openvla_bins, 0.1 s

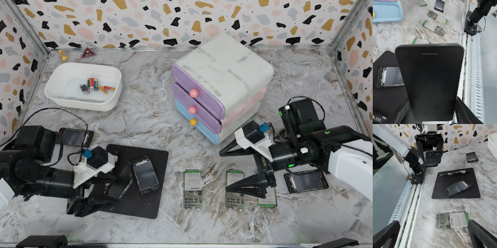R 93 101 535, -93 29 22, -4 -69 72, 88. L -169 153 554, 80 28 54, 25 66 -71, 57. Camera 697, -2 -50 -87

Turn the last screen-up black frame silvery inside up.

124 128 123 125 124 132 254 139 125 122 130 138 122 45
